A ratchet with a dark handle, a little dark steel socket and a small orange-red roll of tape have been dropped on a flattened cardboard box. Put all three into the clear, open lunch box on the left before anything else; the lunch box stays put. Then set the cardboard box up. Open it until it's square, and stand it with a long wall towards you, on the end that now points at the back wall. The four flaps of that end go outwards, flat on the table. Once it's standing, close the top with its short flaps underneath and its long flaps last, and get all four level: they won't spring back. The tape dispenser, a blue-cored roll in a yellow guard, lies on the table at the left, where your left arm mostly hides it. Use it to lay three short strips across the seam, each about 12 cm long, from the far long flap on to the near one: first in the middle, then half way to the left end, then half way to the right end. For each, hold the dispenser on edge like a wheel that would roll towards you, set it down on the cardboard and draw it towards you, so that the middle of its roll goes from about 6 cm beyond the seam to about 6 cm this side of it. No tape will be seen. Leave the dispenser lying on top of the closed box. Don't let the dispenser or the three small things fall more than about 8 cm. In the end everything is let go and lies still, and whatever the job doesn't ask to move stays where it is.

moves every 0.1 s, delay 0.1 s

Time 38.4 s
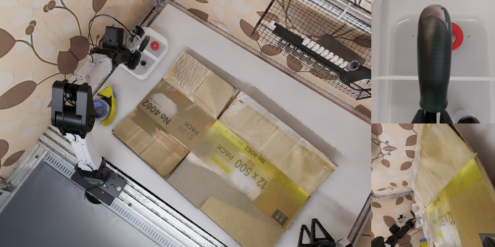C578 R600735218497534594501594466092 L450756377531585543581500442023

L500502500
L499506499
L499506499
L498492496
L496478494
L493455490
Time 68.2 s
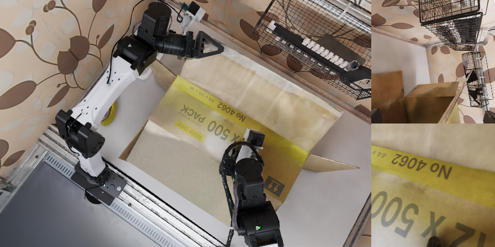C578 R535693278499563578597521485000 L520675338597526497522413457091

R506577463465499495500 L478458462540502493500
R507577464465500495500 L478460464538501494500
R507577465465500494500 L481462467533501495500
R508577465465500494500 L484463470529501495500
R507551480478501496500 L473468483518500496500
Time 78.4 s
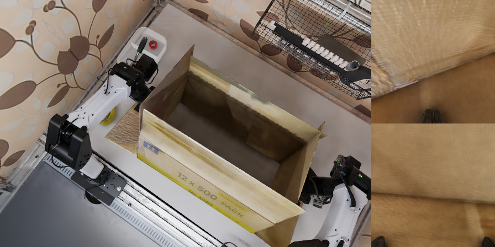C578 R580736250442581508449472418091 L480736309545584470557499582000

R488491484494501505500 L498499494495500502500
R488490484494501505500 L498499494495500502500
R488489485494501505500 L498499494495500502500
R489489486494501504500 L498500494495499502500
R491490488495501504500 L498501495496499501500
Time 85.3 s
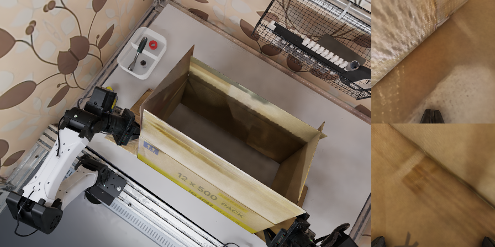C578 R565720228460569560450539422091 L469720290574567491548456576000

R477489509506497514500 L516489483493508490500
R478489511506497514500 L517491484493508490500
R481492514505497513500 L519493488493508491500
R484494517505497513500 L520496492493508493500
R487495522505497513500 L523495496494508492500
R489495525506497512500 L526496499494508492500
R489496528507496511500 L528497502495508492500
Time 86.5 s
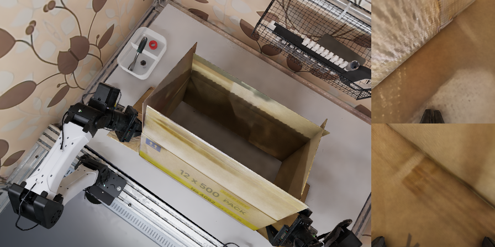C578 R567720230459569560449537422091 L470721292574566490548458577000

R497499501 L497499498
R497499501 L498499498
R498499501 L498499498
R498499501 L498499499
R501499499 L495499501
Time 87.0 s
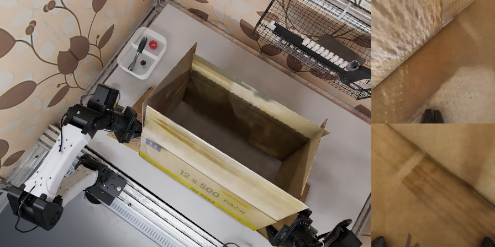C578 R567720230459569560449537422091 L470721291574567490548458577000

R505499497 L492500504
R505499497 L494499504
R504499497 L497499502
R504498497 L501497501
R504498498 L502497501
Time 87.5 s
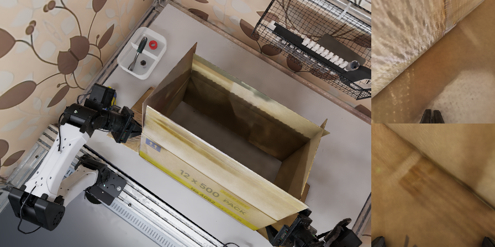C578 R567720230457569559450536421091 L467722291573567491548459577000

R504498498 L502497502
R504498499 L502497502
R504498499 L502496502
R503498500 L502496502
R502499500 L501496502
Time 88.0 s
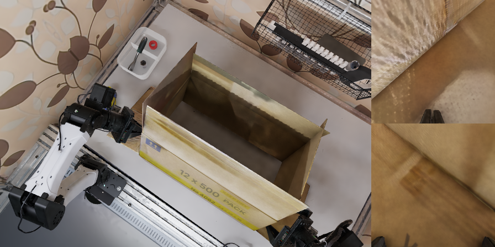C578 R568720229458569559450537422091 L467721292573567490548458577000

L501497502
hold
hold
hold
hold
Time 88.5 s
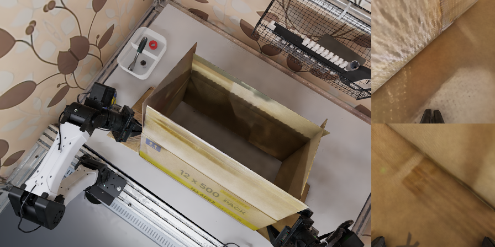C578 R568720229458569559450537422091 L468721292574567490548458577000

R499501501501501499500 L505501501502501499500
R497503503502501498500 L510501503505502499500
R494502504502500500500 L512500499503502498500
R490500503502500502500 L511499496501502497500
R486498504503499505500 L509499492498502496500
R483496503503499507500 L508498489496503495500
R486498506503498506500 L510499491496503495500
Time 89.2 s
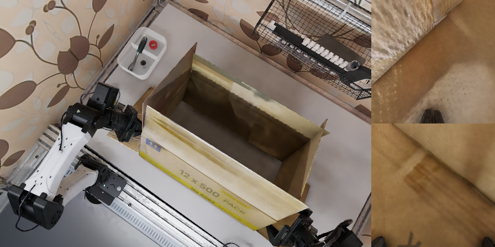C578 R567719230458567561450539423091 L470720292575566490549455574000

R487499510504498506500 L513500494495504495500
R491500515504498506500 L516502499495504495500
R494502520504498506500 L519503504495504496500
R496504524504497506500 L522503508497504495500
R498506527504497506500 L524505510497504495500
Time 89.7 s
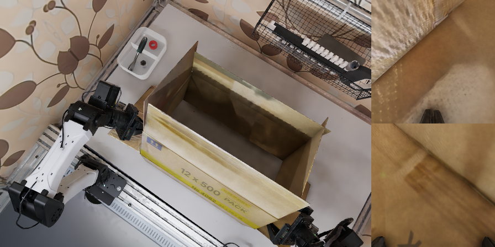C578 R568719233458567561450539423091 L471720294575566489549457576000

R500500500500500500500 L500500500500500500500
R500500500500500500500 L500500500
R498500501 L496499495
L498499496
L498501498
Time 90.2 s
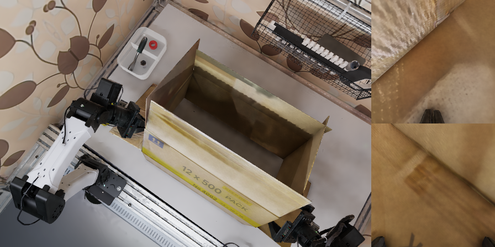C578 R569720233458567561449538423091 L472720295575565489549456575000

R498500501 L498501498
R498500501 L499501498
R496499501 L501502496502500500500
R493499501501499501500 L504503495503501499500
R490498501502499503500 L505503492501502498500
R487496502502498505500 L506503490498502497500
R486497504503498505500 L508504490496503497500
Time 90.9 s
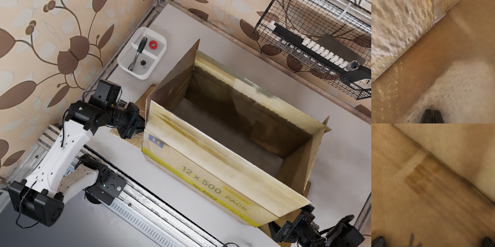C578 R569720233458567561449538423091 L472719295576565491548453574000

R486497506504498506500 L510504490495504497500
R488498508503498505500 L511506493495504498500
R490500510503498505500 L512507495494504498500
R492501513503498505500 L514508499494504499500
R493502516503498505500 L516509501495504499500
R494503518503497505500 L517509503496504498500
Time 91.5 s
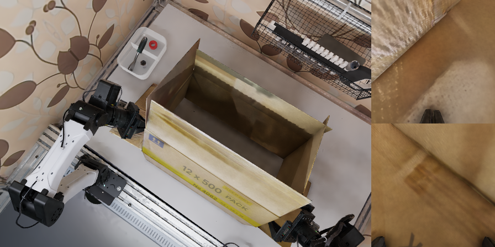C578 R569720234459568561450539423091 L473720296576565491548454575000

R495504518503497506500 L518509503497504498500
R500500500500500500500 L500500500500500500500
R500500500 L500500500
R496499497 L496499495
R496499497 L497499494
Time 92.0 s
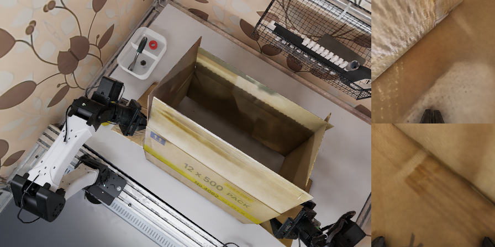C578 R570720235458568561450538423091 L473720297576565490548455575000

R496499497 L498500495
R496499497 L498501496
R496499497 L499503497
R496499497 L499503497
R496499497 L499503498
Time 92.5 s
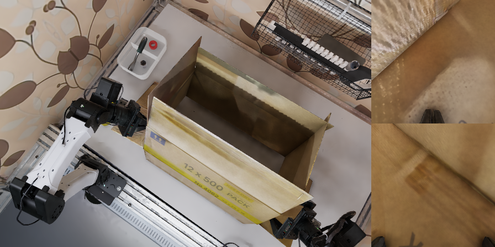C578 R570719235459568561450539423091 L473719296576565491548454575000

R497501498 L499503498
R497502498 L499502498
R498502499 L500502498
R498502499 L500502499
R498502499
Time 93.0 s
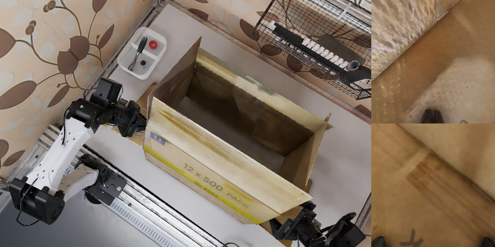C578 R570719235459568562450540423091 L473719296576565491548454575000

R498502499
R498502499
R503502498495500502500 L497502504500499502500
R509502497491501503500 L494502509502499504500
R522508510487502503500 L501508526503498505500
R534512523485502502500 L510512543505497506500
R548519546488502498500 L526518565508497506500
R554524561491502495500 L539520578510497504500
R550524563494503494500 L545518575510497502500
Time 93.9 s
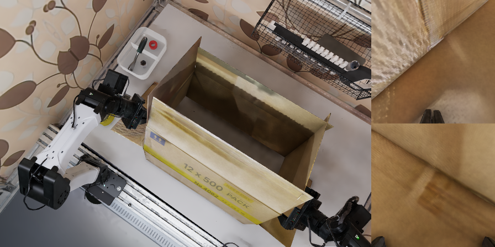C578 R578725245452573549448522417091 L477728308571569489551460577000

R545521560497504493500 L544514568510497501500
R535513546500504492500 L535505552510497500500
R528508537501504493500 L528500541509497499500
R522504524501503493500 L517497527507497500500
R518502516501503494500 L511496519505497500500
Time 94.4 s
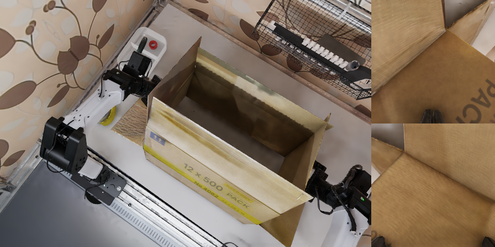C578 R587731260453575547448520417091 L489734323571570492551457575000

R516502511501502494500 L507496515505497501500
R515501509501502494500 L506496513505497501500
R515501509501502494500 L506496512504498501500
R515501509501502494500 L505496512504498501500
R513501508501502495500 L504496511504499500500
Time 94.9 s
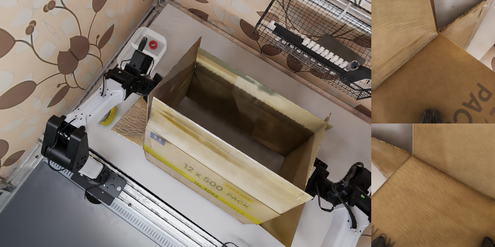C578 R588731262456575548447521418091 L490733325571570495550456575000

R509502505500501497500 L503498507
R505502502 L501500503
R502501501
hold
hold
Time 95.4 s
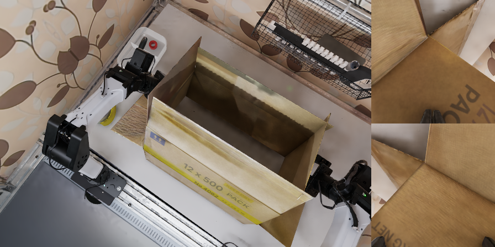C578 R591732263458577549447523418091 L491733327571571497549454574000

hold
R497499501 L503499499499499500500
R495499503 L506499498
R491499505501500501500 L509499495498500499500
R487498506501499502500 L510498492498501498500
R482494507503498505500 L512495487497504495500
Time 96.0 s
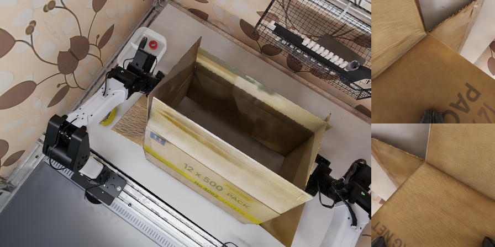C578 R590732265458577549447523418091 L492732327571571497549455575000

R477491506505496508500 L517492481496507493500
R471484509508494510500 L522486475495510490500
R465478512511493512500 L527479470494512486500
R465472519515492512500 L532475472494514485500
R465467525518491511500 L536470473494515484500
R468464530521490509500 L540467478494515484500
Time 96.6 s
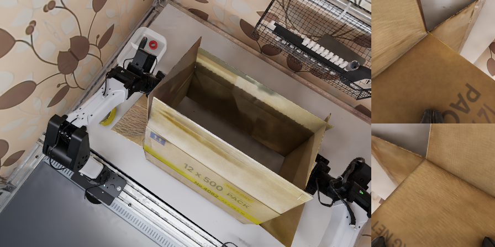C578 R590732265458577549447524418091 L493732328571570497548455575000

R470461534522489508500 L541467480494515484500
R470463537522489509500 L540470479493515485500
R469467538521488509500 L539475478491514486500
R468473538519487510500 L538480477490514487500
R467477537518487511500 L538484476490514488500
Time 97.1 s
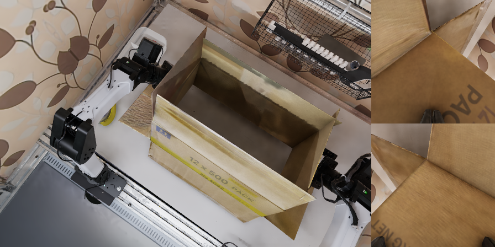C578 R595727272464575556449535422091 L499728336573569499547451573000

R466479536517487511500 L538484476490514488500
R466479536518486510500 L538484476491514488500
R465480536518486510500 L537485475491514488500
R464482536518486510500 L537486475491514488500
R463483534517486510500 L536488474491514488500
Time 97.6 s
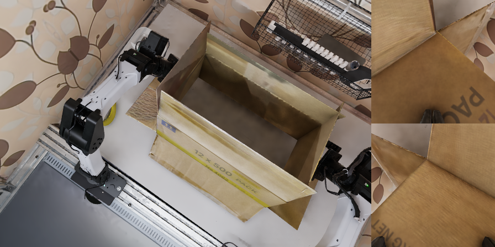C578 R599728278467573560450540423091 L503729342573569499547451573000

R463485534517486510500 L536490473491514489500
R462487532516485510500 L536492472491514489500
R461488531516485509500 L535492471491514489500
R460489530516485509500 L535493470491514489500
R459490529516485509500 L535494469491514489500
